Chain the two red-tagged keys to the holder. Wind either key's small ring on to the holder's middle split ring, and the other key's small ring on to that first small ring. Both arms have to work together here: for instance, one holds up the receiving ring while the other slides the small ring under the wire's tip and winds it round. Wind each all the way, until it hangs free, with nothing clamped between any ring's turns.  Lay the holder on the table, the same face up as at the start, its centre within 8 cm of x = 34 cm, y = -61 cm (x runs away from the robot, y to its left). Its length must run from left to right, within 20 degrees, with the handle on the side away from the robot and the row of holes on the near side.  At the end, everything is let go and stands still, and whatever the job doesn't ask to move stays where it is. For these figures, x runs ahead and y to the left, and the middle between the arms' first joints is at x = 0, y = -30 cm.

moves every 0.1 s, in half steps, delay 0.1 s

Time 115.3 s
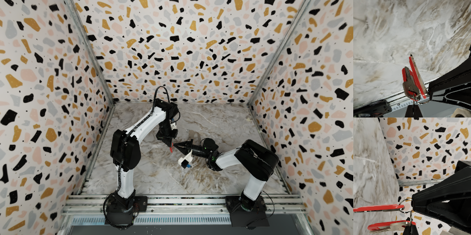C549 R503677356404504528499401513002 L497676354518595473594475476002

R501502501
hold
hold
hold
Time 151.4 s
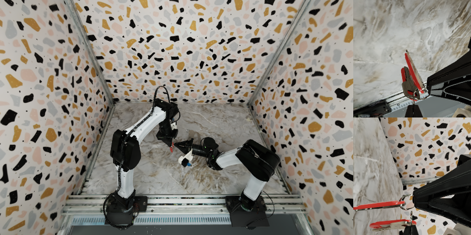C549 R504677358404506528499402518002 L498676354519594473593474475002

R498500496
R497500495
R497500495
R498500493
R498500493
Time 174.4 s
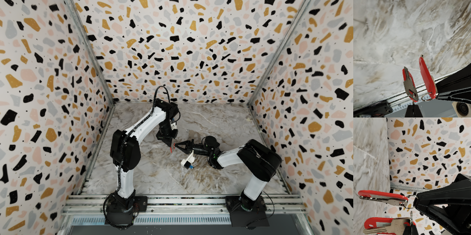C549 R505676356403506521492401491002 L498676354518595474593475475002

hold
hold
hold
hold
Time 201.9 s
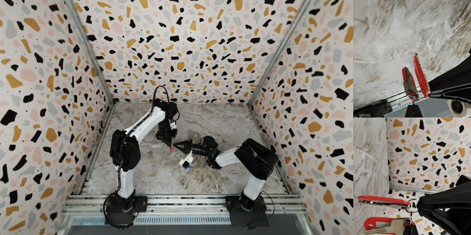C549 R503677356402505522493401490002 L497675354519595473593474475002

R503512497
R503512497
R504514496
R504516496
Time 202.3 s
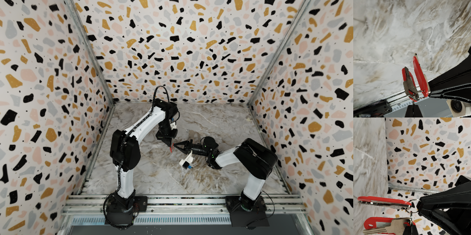C549 R503677356402504522493401490002 L497675354519594473593474475002

R504518496
R504520496
R502520494
R502520494
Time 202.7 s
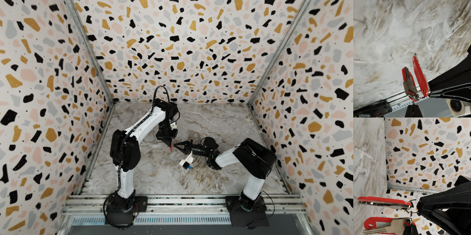C549 R503677356402503522494401489002 L498675354519594473593474475002

R502520494496498496499
R503520497496500496499 L497500500
R501520496496500496499 L496500502
R501518496494498495499
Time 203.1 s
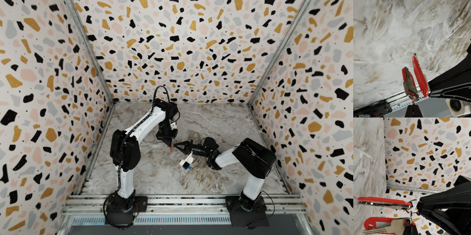C549 R503677356402503522495401488002 L498675354519594473593474475002

R503518497494498495499 L496500499
R503518497494498495499 L496500499
R501518496494498495499 L496500499
R500516497494500495499 L496500499
R500516497496500496499 L494500500
R500514497496500496499 L494498500
R501514499496500496499 L494498500
R501514499 L496498499
R503520497 L496498499
R504524496 L496498499
R504526496 L496498499
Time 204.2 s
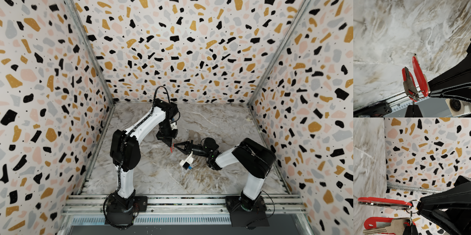C549 R504677356403502522495401488002 L498676354519594473593474475002

R504530496496500496499
R504536493494500495499
R504536493493500493499
R504536493484502488499
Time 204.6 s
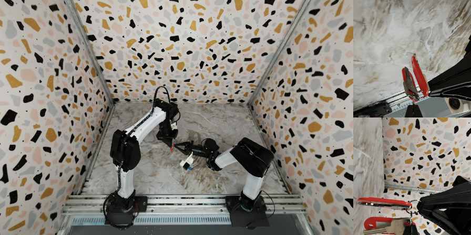C549 R504677355402500522497401486002 L498676353519594473593474474002

R504536496474504485499 L496498502
R504534496466506481499 L496498502
R504534496460508478499 L496498502
R504534496458508479499 L496498502
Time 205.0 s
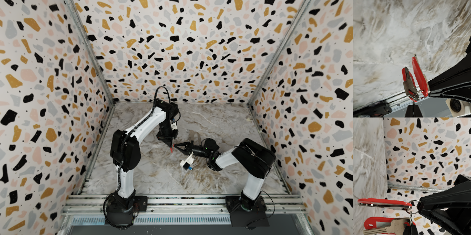C549 R504677355403503523495400492002 L498676353519594473593474474002

R504534496456508477499 L497498500
R504534498465506482499 L496498502
R504534498474506485499 L497498503
R504536498481504486499
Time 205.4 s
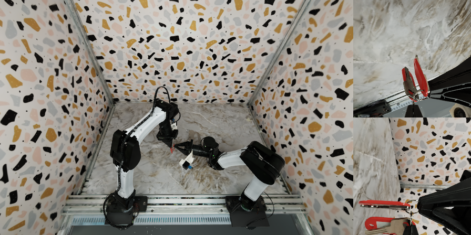C549 R504677355404511524490401506002 L498676353519594472593474474002

R504534498485504487499
R504534498487502488499
R505534497487502488499
R505534497487502488499
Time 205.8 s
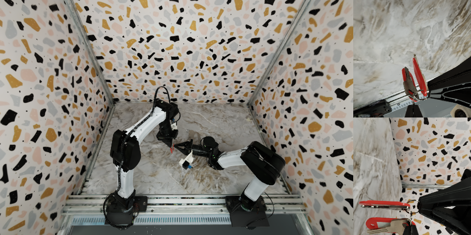C549 R504677355404512524490401507002 L498676353519594473593474474002

R505534497487502488499
R505534497487502488499
R505534497488502487499
R505534497489502488499
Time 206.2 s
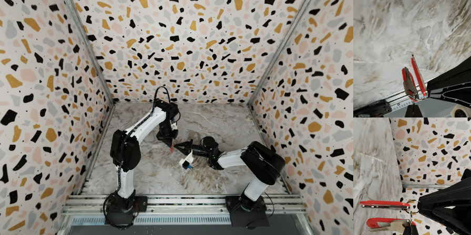C549 R504677355404512524490401508002 L498676353519594473593474474002

R505532497489502488499
R505532497489502488499
R505532497489502488499
R505532497489502488499
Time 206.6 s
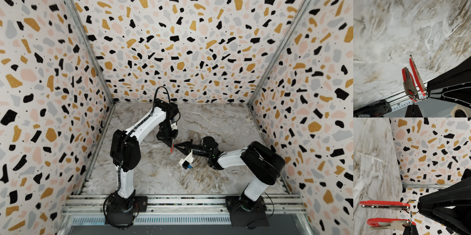C549 R504677355404512524490401508002 L498676353519594473593474474002

R505534497489502488499
R505534497489502488499
R505534497489502488499
R505534497489502488499
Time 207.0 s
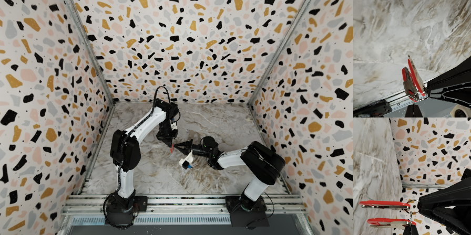C549 R504677355404512525490401508002 L498676353519594473593474474002

R505534497489502488499
R505534497489502488499
R505534497488502487499
R505534497489502488499
R505534497488502487499
R507534495488502487499
R507534495489502488499
R507536495489502488499
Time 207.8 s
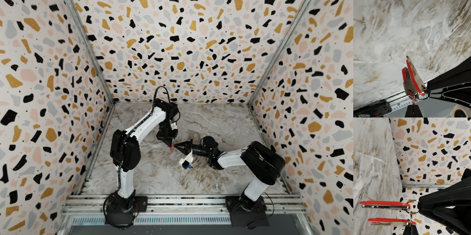C549 R504677355404512525490401508002 L498675353519594473593474475002

R507536495489502488499
R507536495489502488499
R507536495489502488499
R507536495489502488499
R507534495489502488499
R507534495489502488499
R507536495489502488499
R507536495489502488499
R507536495489502488499
R507536495489502488499
R507534495489502488499
R507536495489502488499
R507534495489502488499
R507534495489502488499
R507534495489502488499
R508544491489502488499
R509550490489502488499
R511552488489502488499
R509558487488502487499
R510564485486502485499
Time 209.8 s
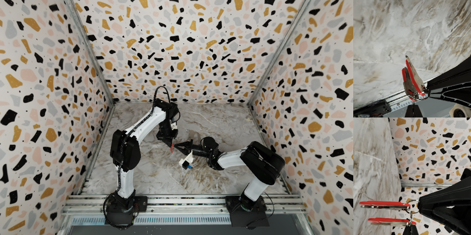C549 R504677355404511526491401507002 L498675353519594473593473475002

R512568484486502485499
R512570484485500484499
R510570485476500479499
R510568485469500472499
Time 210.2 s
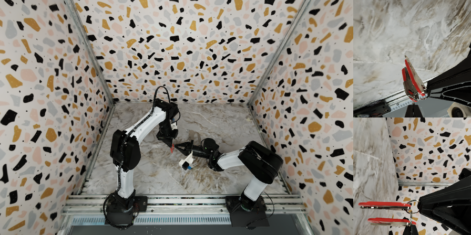C549 R504677355404508527493400505002 L498675353520594473593473475002

R510568485461500468499
R510568485457500464499
R510568485454500465499
R510568485454500465499
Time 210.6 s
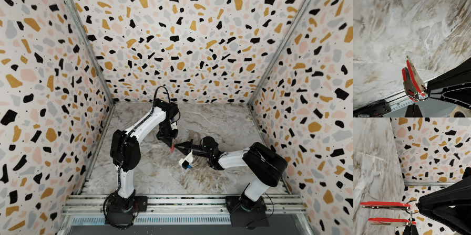C549 R504677355405515526488401512002 L498675353519594473593474475002

R512568484461502468499
R513568482469500472499
R516568482473500476499
R516566482475500477499
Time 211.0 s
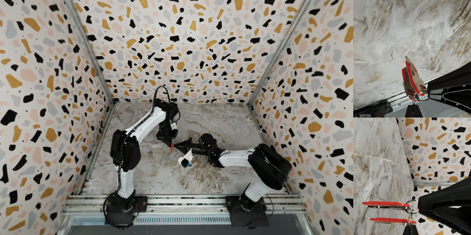C549 R503677355405521525484403520002 L498676353518595473593475474002

R516566482477500477499
R516568482477500477499
R516566482477500477499
R516566482477500477499
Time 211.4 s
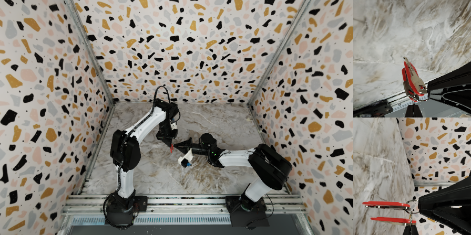C549 R503677355406522525483404521002 L498676353518595473593475474002

R516566482477500477499
R516566482477500477499
R516566482477500477499
R516566482477500477499
R516566482479500479499
R516566482479500479499
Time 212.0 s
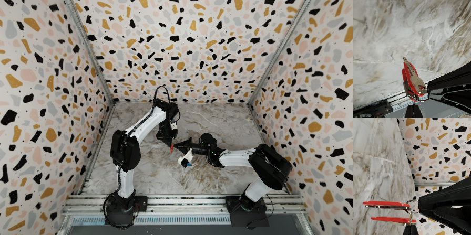C549 R503677355406522525483404521002 L498676353518595473593475474002

R514570478481502488499
R514574475483506501499
R513576474486508509499
R510578471485508514499
R507578471487508515499
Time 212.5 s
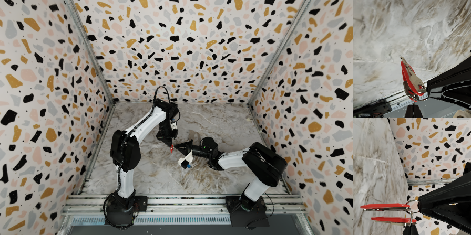C549 R504677355405511528494402518002 L498675353519594472593474475002

R505578470487506515499
R507576471483502504499
R508572473478498494499
R507570474471492472499 L499500504
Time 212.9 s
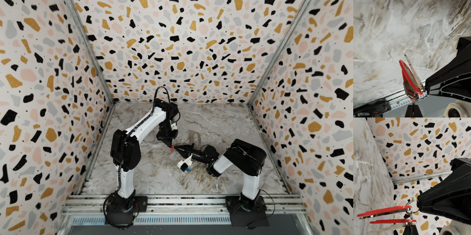C549 R504678354406493533512402514002 L498676353519594471593473475002

R503570476468488458499 L498500506
R500572476464486447499 L496500507
R503574476464484441499 L496500507
R501576474464482438499 L496502510506500502500
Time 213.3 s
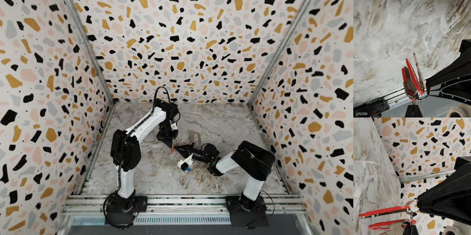C549 R504678353406503533504402521002 L498675352520593470593473475002

R504576474464480438499 L499500507
R507574471465480440499 L502500507
R511572470465480440499 L506498505
R514574467469484451499 L509498502
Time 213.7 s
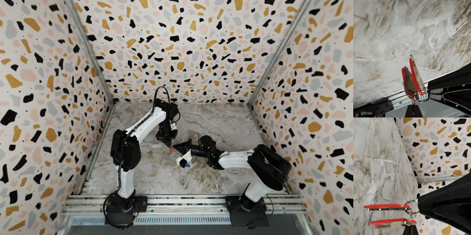C549 R502677355407526527483406530002 L497676353516595473594477474002

R518574465472488462499 L508496499
R520576462479492481499 L510496498500500494500
R520576459483496495499 L511496496500500494500
R520576459486500507499 L510496498
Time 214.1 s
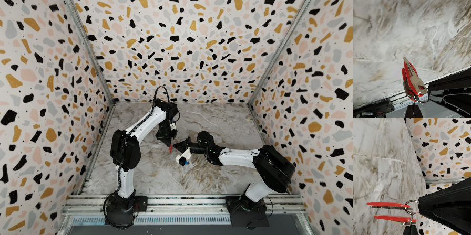C549 R503677355407528526480407531002 L497676353517595472594476475002

R515578462487502512499 L506498500
R511578464485504514499
R508578464485504514499
R505574464485504516499
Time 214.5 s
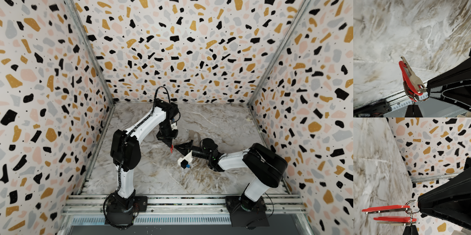C549 R504678354406512531497404526002 L498676353519594472593474475002

R504572466485504516499
R504570466482500505499 L496500502
R504568466478496494499 L496500502
R501568469472490475499 L495500503
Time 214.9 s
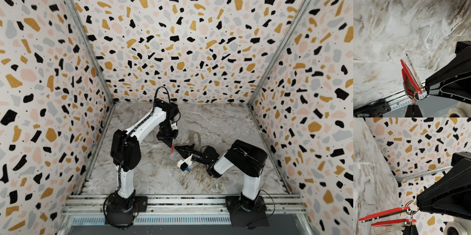C549 R504679354407494536515404522002 L499676353520594472593473475002

R497568470469484462499 L493500505
R497568470466480451499 L490500505
R498572469464478447499 L490500505
R497572468464474444499 L492500503
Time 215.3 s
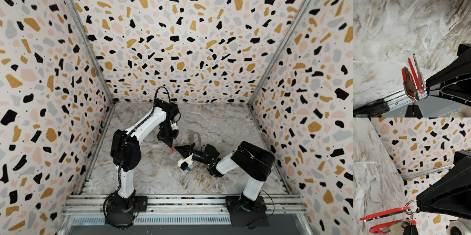C549 R505678354407505535506405530002 L499676353520594472593473475002

R498572469467474444499 L493500505
R501570466467474444499 L496498502
R506570463465474445499
R509570460470478455499 L503498497
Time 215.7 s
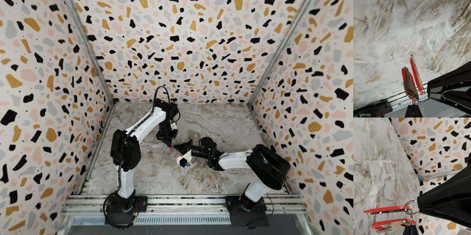C549 R503678355407521529491407537002 L497676354517595473594476475002

R513572458474482463499 L505498497
R514572457477484472499 L507498495
R514572457480486474499 L507498495
R514572457479486476499 L507498495
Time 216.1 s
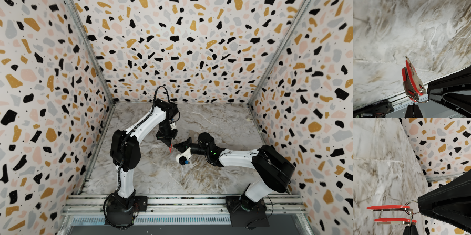C549 R503678355408528526483409539002 L497676354517595474594476475002

R514572457479488476499 L505498497
R514570457479488476499 L505498497
R514572457479488476499 L505498497
R513572458479488476499 L505498497
R513572458481492486499 L504498496507498495500
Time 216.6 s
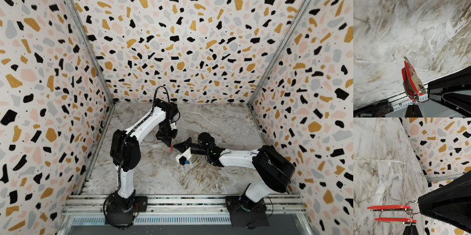C549 R503678355408528526483409539002 L497676354517595473594476475002

R513574458483496495499 L504498496517496493500
R512572460485500505499 L504498496524494491500
R508568467486502509499 L500496503531492492500
R506566476485506511499 L501496511535490494500
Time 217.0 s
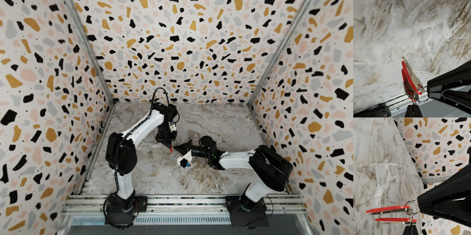C549 R503678353406520526490407536002 L497676351521595478593473475002

R506566484485510511499 L501498514537490495500
R508562488483510504499 L503498518537490495500
R509554492481508494499 L506498521537490495500
R510550495475502477499 L506498524538490493500
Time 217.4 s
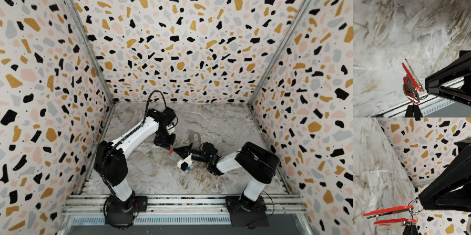C549 R503680351404507528504407536002 L497676349526596494593473475002

R508550497471496464499 L504498525539490495500
R507550498469490454499 L504500525539490495500
R507550495467488450499 L506502527539488495500
R511554496473490458499 L509506529530492497500
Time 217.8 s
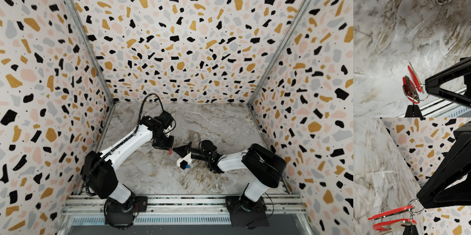C549 R502678351404516525495409542002 L495675349530595509593473476002

R517558493479496466499 L512506529520494499500
R518556495486500474499 L516504530514498499500
R518554495487502478499 L515504529513498501500
R517552496489502479499 L516502530513500501500
